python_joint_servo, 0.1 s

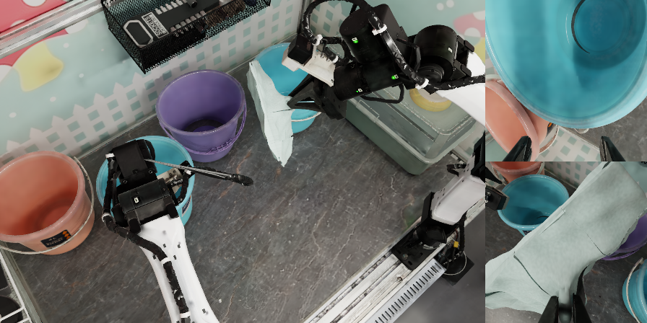R joints 31 89 118 -69 -8 -6, 322 -87 392, 59 50 -64, 65 -76 0, 9. L joints -14 95 99 -63 -10 75, 403 241 238, 53 6 -85, -84 -8 -53, 47. Camera 7 286 962, 41 -32 -86, -62 -79 0
right.servo_j([0.535, 1.562, 2.066, -1.207, -0.137, -0.105])
right.gripper.move(0.009)
left.servo_j([-0.243, 1.663, 1.727, -1.108, -0.175, 1.305])
left.gripper.move(0.047)

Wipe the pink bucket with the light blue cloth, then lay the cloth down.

right.gripper.move(0.000)
left.servo_j([-0.134, 1.716, 1.788, -1.132, -0.119, 1.401])
left.gripper.move(0.048)
